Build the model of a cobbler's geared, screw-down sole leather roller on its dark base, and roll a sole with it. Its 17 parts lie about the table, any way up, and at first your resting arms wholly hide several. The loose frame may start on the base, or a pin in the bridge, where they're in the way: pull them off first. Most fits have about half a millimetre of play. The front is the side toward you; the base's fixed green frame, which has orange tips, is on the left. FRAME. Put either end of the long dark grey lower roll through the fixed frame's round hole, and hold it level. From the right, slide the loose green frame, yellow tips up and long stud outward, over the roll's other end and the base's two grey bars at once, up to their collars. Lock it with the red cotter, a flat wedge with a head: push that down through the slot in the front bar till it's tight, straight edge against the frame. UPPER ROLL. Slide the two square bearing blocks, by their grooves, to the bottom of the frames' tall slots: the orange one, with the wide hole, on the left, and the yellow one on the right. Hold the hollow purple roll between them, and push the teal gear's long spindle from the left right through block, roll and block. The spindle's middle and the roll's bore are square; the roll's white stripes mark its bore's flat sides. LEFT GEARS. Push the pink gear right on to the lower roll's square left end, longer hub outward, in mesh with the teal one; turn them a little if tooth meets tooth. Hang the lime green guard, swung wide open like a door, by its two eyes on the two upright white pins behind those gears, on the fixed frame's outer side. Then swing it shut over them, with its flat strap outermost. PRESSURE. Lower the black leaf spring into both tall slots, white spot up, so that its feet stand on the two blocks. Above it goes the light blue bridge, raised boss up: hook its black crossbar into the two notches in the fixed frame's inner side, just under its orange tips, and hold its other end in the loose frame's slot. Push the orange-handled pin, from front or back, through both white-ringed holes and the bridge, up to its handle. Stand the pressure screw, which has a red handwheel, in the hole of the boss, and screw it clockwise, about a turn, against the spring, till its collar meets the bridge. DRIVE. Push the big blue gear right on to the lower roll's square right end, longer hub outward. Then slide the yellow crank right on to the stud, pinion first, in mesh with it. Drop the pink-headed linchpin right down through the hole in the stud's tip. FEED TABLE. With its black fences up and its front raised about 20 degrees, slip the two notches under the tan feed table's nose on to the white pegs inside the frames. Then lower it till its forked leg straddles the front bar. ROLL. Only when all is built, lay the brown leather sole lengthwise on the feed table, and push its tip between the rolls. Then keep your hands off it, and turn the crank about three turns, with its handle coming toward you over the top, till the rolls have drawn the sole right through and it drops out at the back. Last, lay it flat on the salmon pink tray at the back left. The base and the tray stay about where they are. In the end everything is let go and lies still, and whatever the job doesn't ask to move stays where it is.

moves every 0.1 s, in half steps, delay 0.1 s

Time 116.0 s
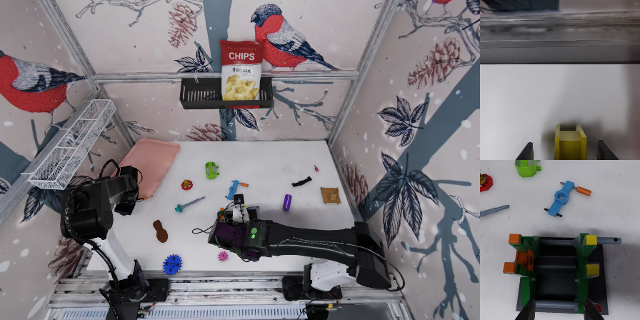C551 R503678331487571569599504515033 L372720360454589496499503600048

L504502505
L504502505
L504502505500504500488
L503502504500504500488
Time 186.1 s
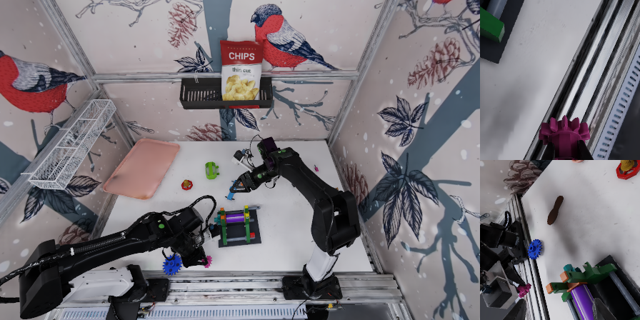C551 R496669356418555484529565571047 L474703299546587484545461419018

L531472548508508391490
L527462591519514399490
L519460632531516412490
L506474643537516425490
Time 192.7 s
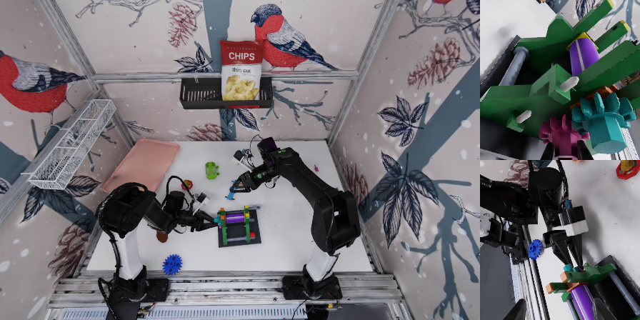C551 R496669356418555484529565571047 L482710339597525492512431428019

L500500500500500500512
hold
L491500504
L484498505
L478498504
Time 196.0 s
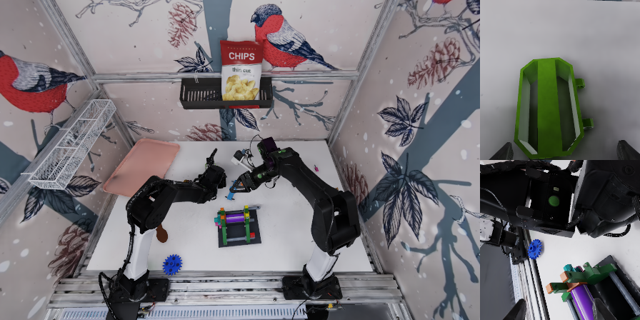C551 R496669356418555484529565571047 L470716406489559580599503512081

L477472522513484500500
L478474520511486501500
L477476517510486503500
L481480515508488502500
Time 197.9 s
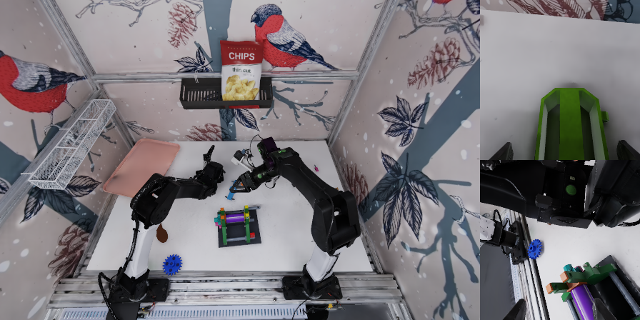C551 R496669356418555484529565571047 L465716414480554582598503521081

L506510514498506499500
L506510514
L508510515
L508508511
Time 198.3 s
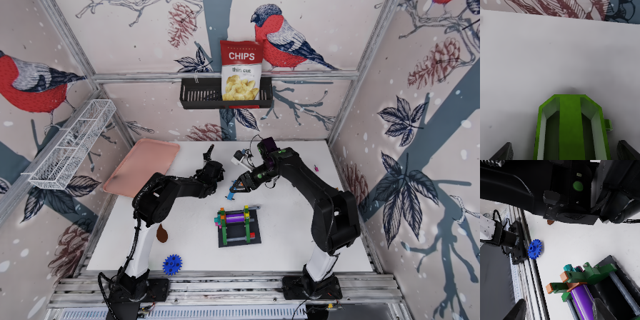C551 R496669356418555484529565571047 L465717417481554582598503521081

L508508506
L508506502
L508504502
L508504502
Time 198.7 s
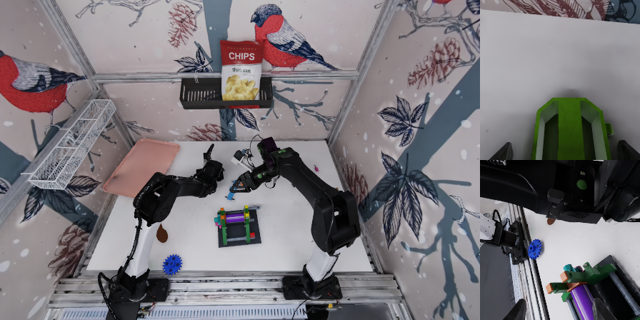C551 R496669356418555484529565571047 L465717417481554582598503521081

L508504502
L506504501498504499488
L504502502498502499488
L502500501500502500492
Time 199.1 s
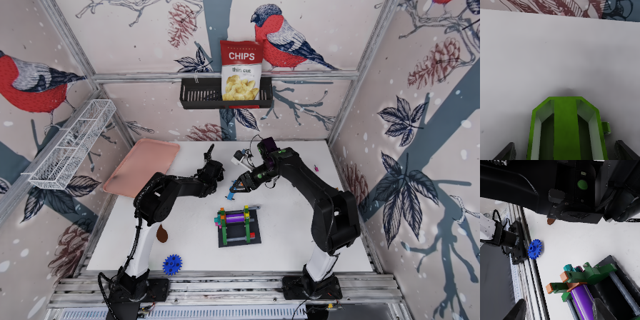C551 R496669356418555484529565571047 L466718418482554582598503519073

hold
hold
hold
L498502499500498500490
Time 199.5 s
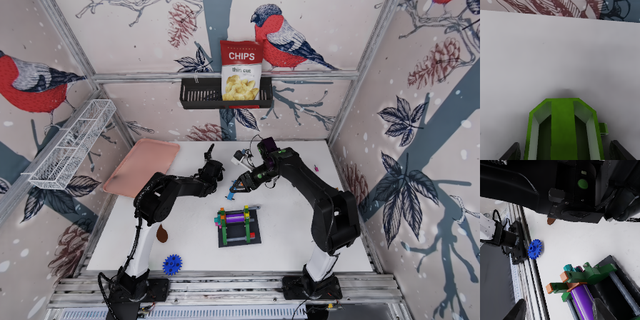C551 R496669356418555484529565571047 L466718418483554582598502518069

L498502499500498500490
L499502497500500500494
hold
hold
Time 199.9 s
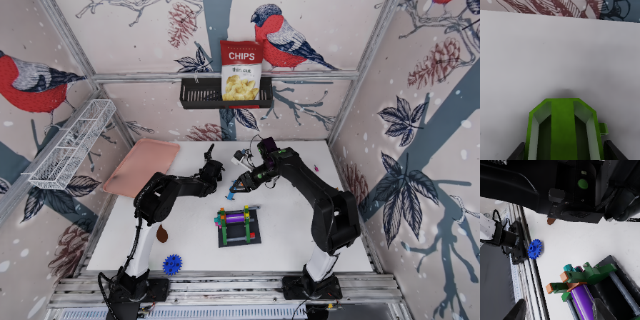C551 R496669356418555484529565571047 L466718418483554582598502518059

hold
L497504496498498499460
L497502496498498499460
L497502496498500499460
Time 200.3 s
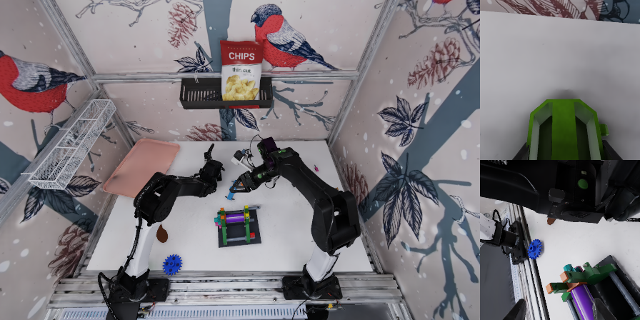C551 R496669356418555484529565571047 L466717418483554582598502518053

L497504496498500499460
L499502497500500500460
L499502497
L499502497
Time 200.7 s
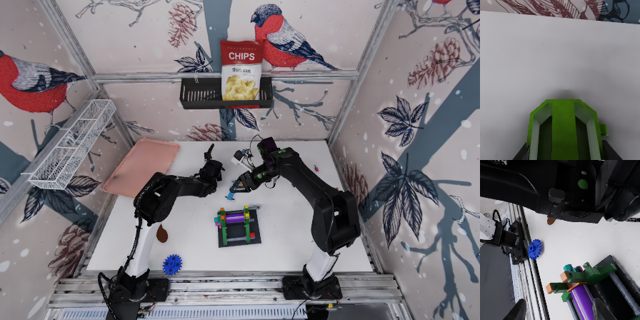C551 R496669356418555484529565571047 L466717418483554583598502519053

L499504497
L499504497
L497504496
L499504497
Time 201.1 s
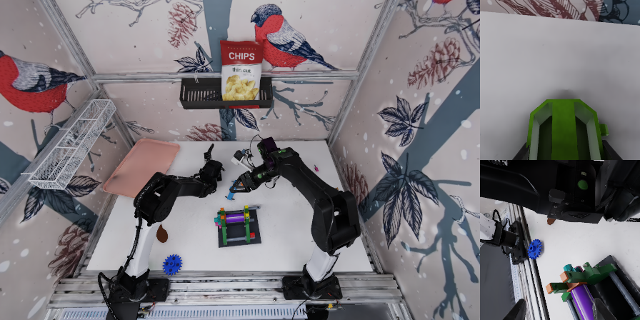C551 R496669356418555484529565571047 L466717418483553583598502519053

L499504497
L499504497
L499504497
L499504497
L499504497
L499504497
L499504497
L499504497
L499504497
L499504497
L499502497
L499504497
L498504499
L498502499
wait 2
L499504497
hold
L499472497
L499442497497500501490
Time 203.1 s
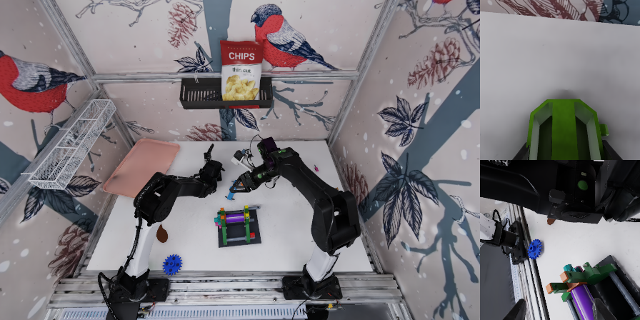C551 R496669356418555484529565571047 L466717418483554583598502519053

L504434488482504495490
L513430484468510488490
L517428473457510479490
L517426459449510473490
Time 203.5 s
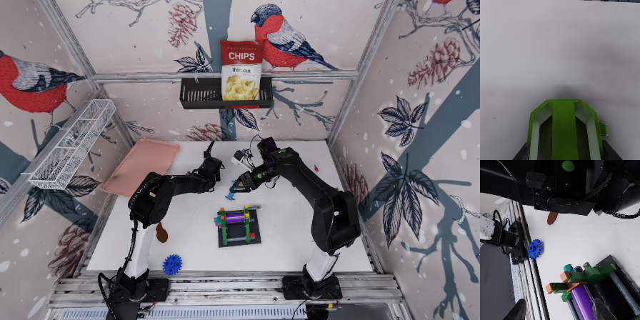C551 R496669356418555484529565571047 L465716413484566573599506516053

L510426430443506467490
L508426407436502464490
L503436379429494463490
L501442365425490463490
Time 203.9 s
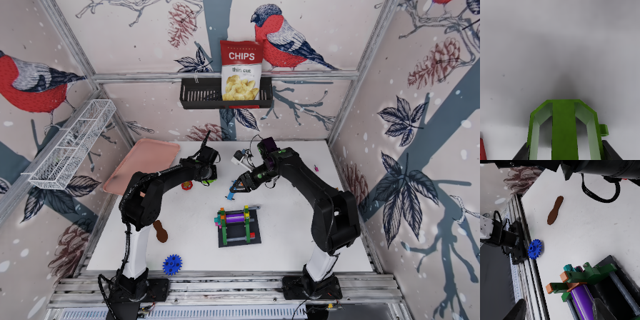C551 R496669356418555484529565571047 L464711402494589546599500514053

L502454352422484463490
L502462347422478463490
L505466349424472464490
L510466353426466465490
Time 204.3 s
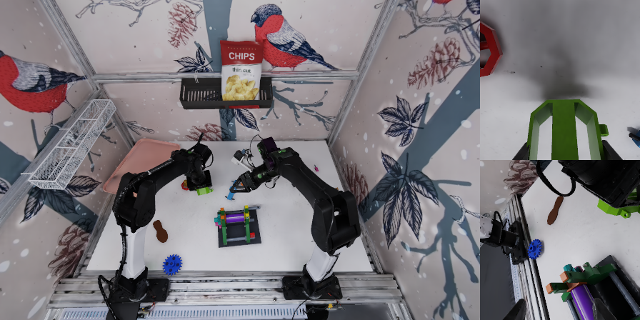C551 R496669356418555484529565571047 L462710379504600504597495524053

L513464360426462470490
L517462362426460472490
L539462387437464478490
L562462408449468480490
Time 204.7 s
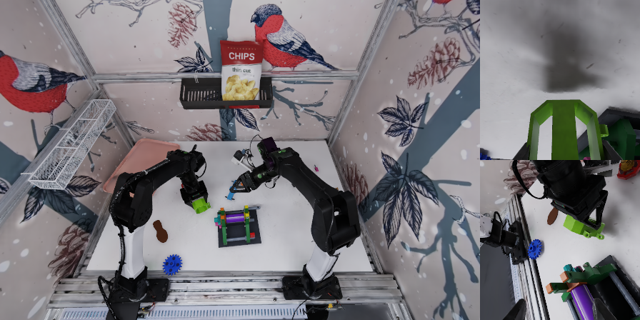C551 R496669356418555484529565571047 L461709356517593466590499543053

L579466449472478485490
L585478472486486488490
L565484492493492492490
L542488506499494493490
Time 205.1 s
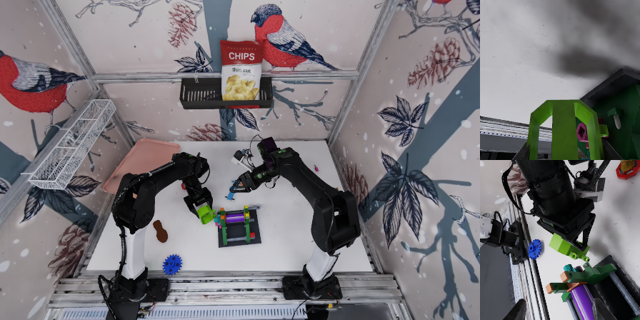C551 R496669356418555484529565571047 L470706346525585453586503551053

L525492513501494494490
L516492513503496495490
L516492513503496495490
L515494515503498495490
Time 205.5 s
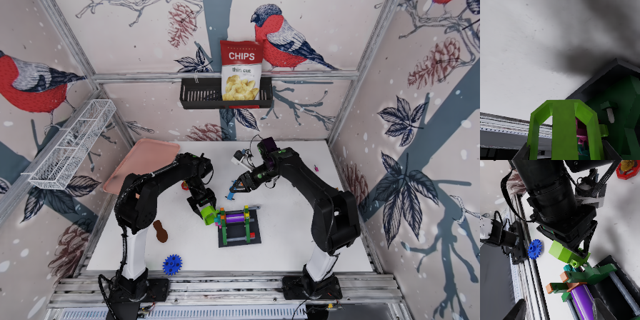C551 R496669356418555484529565571047 L472706346526584452585504553053

L514494512503498495490
L510496507
L505498503
L503500504
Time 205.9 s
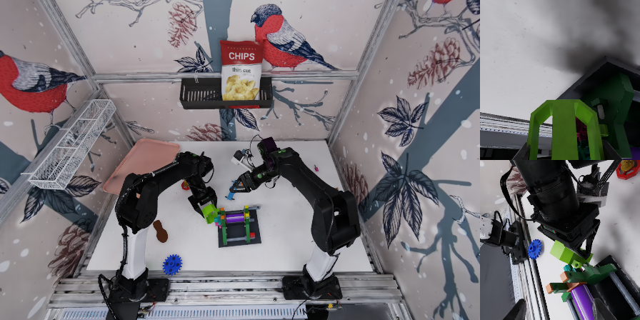C551 R496669356418555484529565571047 L474705347528584453584502554053

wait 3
L500504504
L498508508
L498508508
L499506506
L497502505
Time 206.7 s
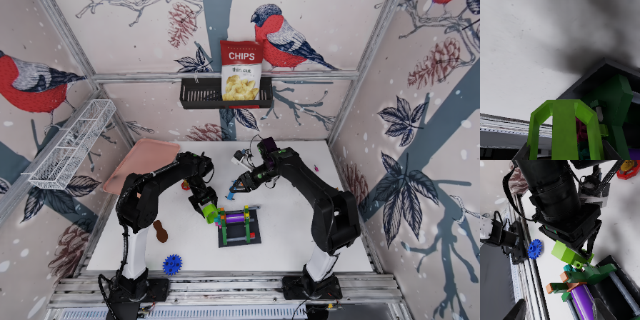C551 R496669356418555484529565571047 L474705347528583453584502554053

L497500505
L497500505
L497500505
L497500505
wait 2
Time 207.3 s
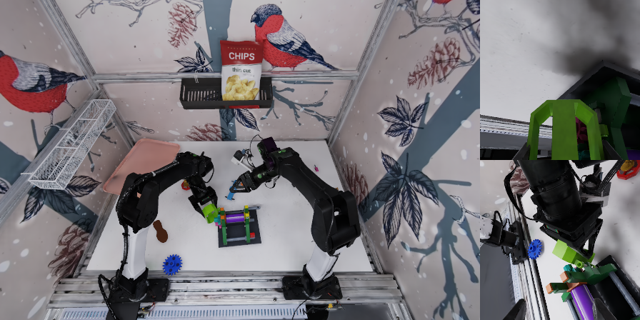C551 R496669356418555484529565571047 L474706348529584453584501554053

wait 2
L502500496
L505502496
L505504496
L503506495
L503510495
L503512495
L505516496
L505518496
L505522496
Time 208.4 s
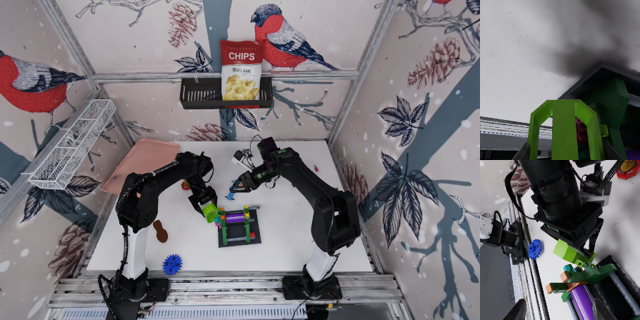C551 R496669356418555484529565571047 L474706348529584454584501554053

L504526493501498503490
L504530493
L503532495
L503526499
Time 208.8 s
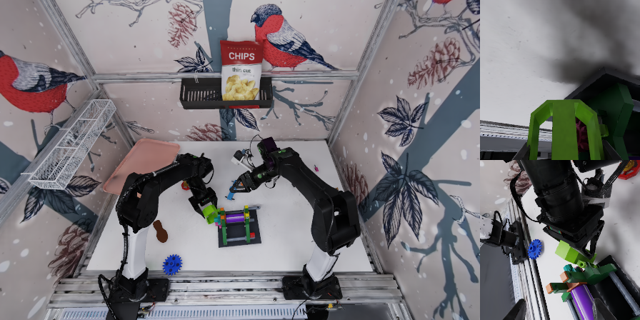C551 R496669356418555484529565571047 L474708348529584454584501554053

L501522498
L500500500500500500490
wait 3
L501504498502500505490
L498506499502500510490
L497506501502500510490
L496506500502500510490
L497510501501498507490
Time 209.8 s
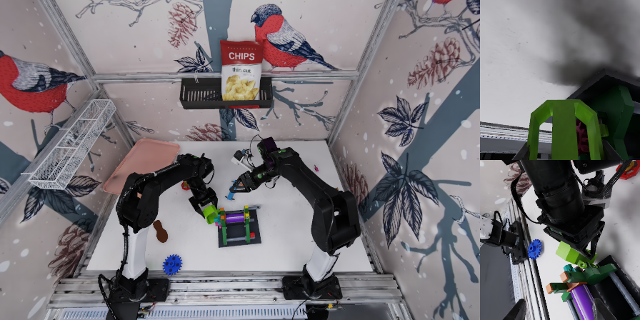C551 R496669356418555484529564571047 L474708348528584454584501554053

L497514501
L498518499
L500522500
L500520500
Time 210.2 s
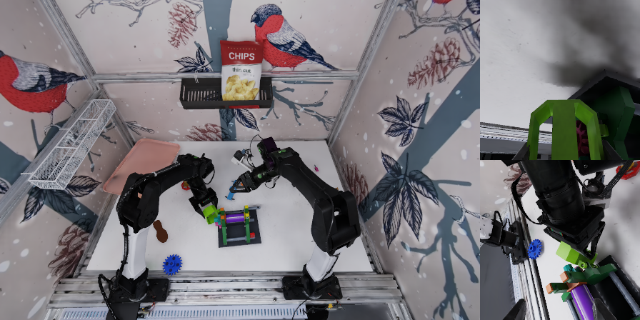C551 R496669356418555484529564571047 L474708348528585454584502554053

L498520499
L498516499
L498516499
L498516499
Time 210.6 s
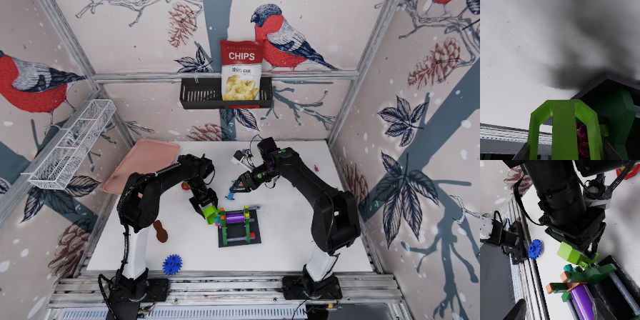C551 R496669356418555484529564571047 L474709348527585454584502554053

L498516499
L498512499
L500510500
L500510500
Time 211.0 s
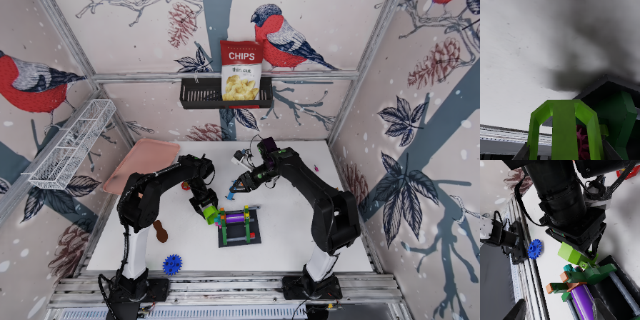C551 R496669356418555484529564571047 L474710348527585454584502554053

L500506500500500500514
L503502499500500500514
L503502499500500500513
L498498495
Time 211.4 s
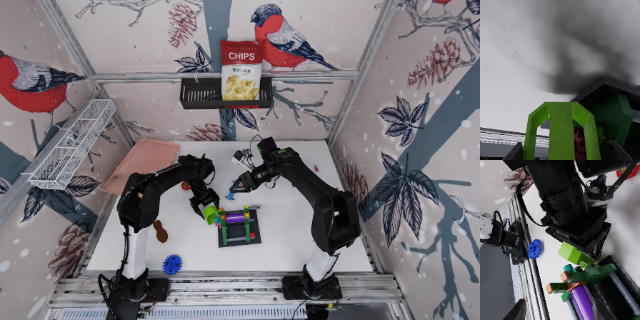C551 R496669356418555484529564571047 L474710349528585456584501555065

L491482500
L485464508
L478448516
L475436516
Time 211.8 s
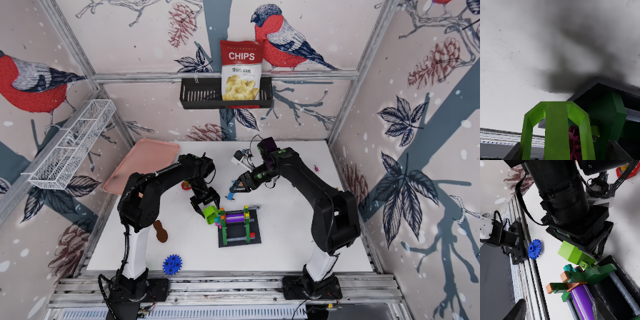C551 R496669356418555484529564571047 L474709350527586457584501555065

L466426518498500504500
L457420513499500506500
L460442504518494517491
L467464498537488524491
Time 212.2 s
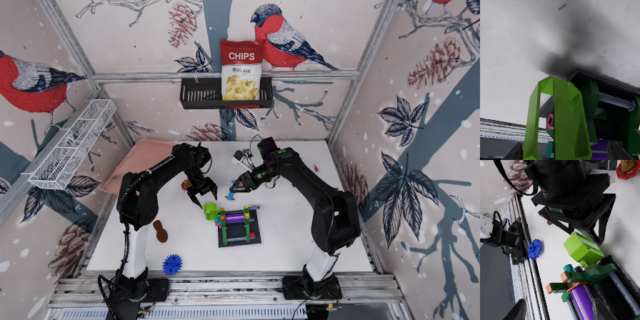C551 R496669356418555484529564571047 L472699357528588461583498556063

L478476495552478525467
L494470511567472519472
L503472529571468511463
L504482540569464502477
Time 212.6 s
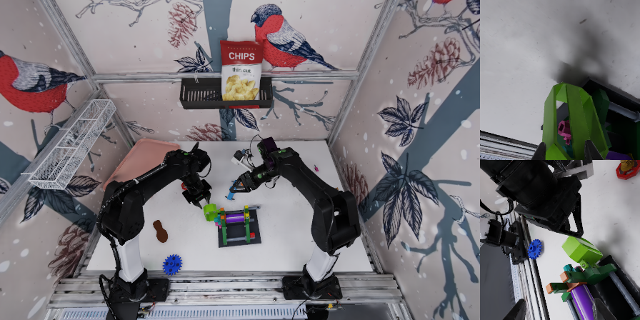C551 R496669356418555484529564571047 L468698353519596482579496562024

L500504543552470500483
L507524538536480496500
L510518532522488496500
L505502525515494497500
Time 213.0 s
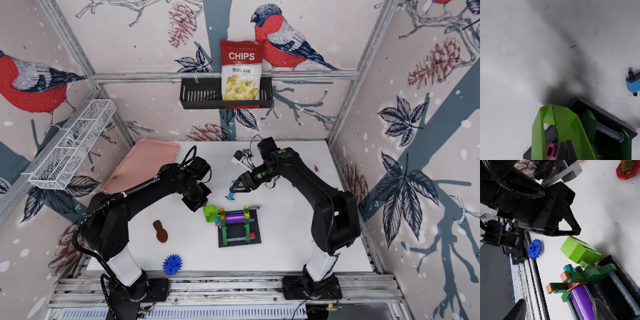C551 R496669356418555484529564571047 L468701356518598504571484569000

L505486521513496498500
L500486513510498498500
L498488508507500499500
L497488505
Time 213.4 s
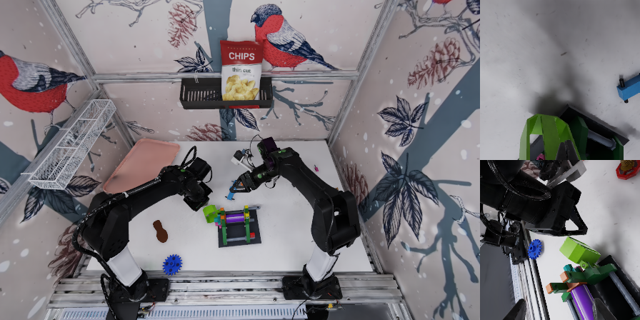C551 R496669356418555484529564571047 L469702358519598509569481570000

L496490503
L496490500
L498490499
L498492499
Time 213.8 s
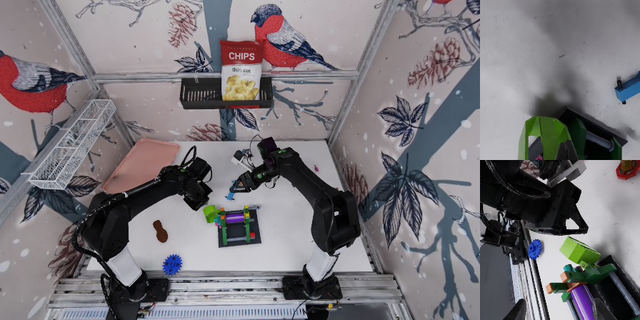C551 R496669356418555484529564571047 L468701358519598510569480570000

L498496499
hold
hold
hold
